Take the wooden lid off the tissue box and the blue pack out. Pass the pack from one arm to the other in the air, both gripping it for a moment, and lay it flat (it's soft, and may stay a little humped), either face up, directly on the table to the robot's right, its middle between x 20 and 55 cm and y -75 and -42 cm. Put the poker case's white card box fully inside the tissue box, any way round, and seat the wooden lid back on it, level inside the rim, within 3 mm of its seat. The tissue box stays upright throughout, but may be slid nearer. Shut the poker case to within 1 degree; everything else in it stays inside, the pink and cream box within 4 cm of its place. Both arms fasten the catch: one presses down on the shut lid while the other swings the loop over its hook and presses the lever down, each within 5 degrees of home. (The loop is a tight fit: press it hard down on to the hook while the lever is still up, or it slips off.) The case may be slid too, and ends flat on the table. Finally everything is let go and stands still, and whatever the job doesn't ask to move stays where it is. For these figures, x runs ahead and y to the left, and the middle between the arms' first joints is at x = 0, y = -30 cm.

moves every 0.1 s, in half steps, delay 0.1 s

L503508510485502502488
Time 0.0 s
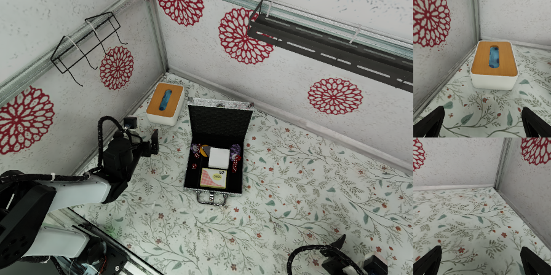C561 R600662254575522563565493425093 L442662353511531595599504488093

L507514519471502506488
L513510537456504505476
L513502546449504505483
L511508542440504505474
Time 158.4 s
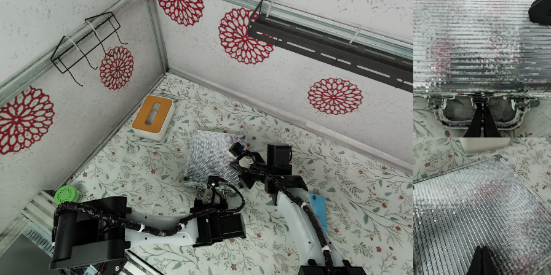C561 R519673322439563548561499579000 L502685300512568573599499485004

R504530491492502498500 L491516501
R505530492492502498500 L491514501
R504530491491502496500 L491510501
R504530491491502496500 L493504500
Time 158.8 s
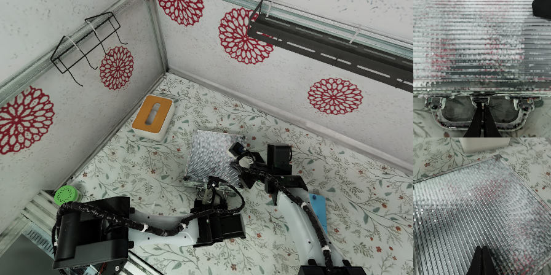C561 R519673322439563548561499579000 L502687300511568573599500484004

R504530491491502496500 L494502501
R505530492491502496500 L496500500
R504530491491502496500 L496500500
R504530491491502496500 L496500500
R504530491492502498500 L496500500
R505530492492502498500 L496500500
R504530491492502498500 L496500500
R504530491492502498500 L496500500
R504530491491502496500 L496500500
R504530491491502496500
R504530491492502498500
R504530491492502498500 L496500505501500502500
R504530491492502498500 L496498509503500501500
R504530491492502498500 L497498514504500500500
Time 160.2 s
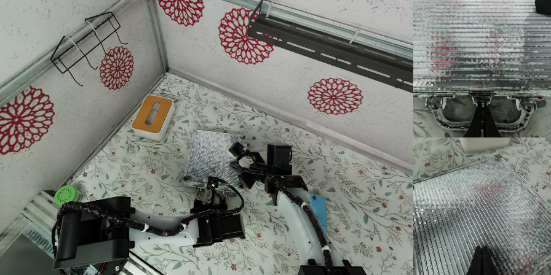C561 R519673322439563548561499579000 L501687301510568573599501484004

R504530491491502496500 L499498517506500499500
R504530491492502498500 L501496518508500498500
R504530491492502498500 L505494520509500495500
R504530491491502496500 L508492516509500495500
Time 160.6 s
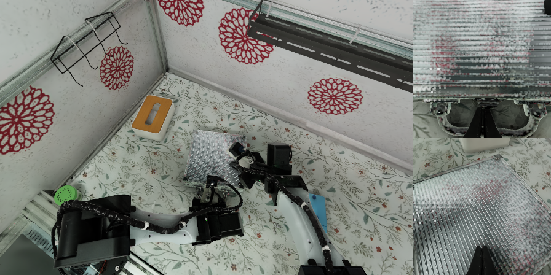C561 R519673322439563548561499579000 L500687302510567574599503484004

R504530491491502496500 L508492514508500493500
R504530491491502496500 L508492514508498493500
R504530491491502496500 L508492514508498493500
R504530491491502496500 L507492512506498494500
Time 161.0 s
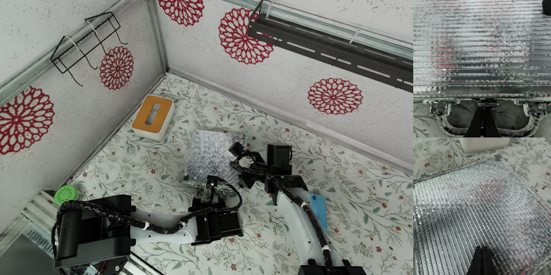C561 R519673322439563548561499579000 L500687302510566574599503484004

R504530491491502496500 L507492512506498494500
R504530491491502496500 L507492512506498494500
R503530489491502496500 L509492511505498492500
R504530488489502497500 L508494509503498493500
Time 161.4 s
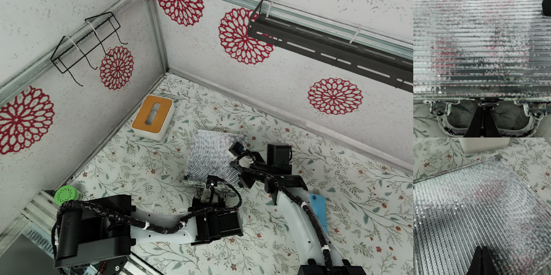C561 R519673322439563548561498579000 L500687303510566575599503484004

R504530488489502497500 L508494509503498493500
R504530488489502497500 L508494509503498493500
R504530488489502497500 L508494509503498493500
R504530488489502497500 L509494507503498493500
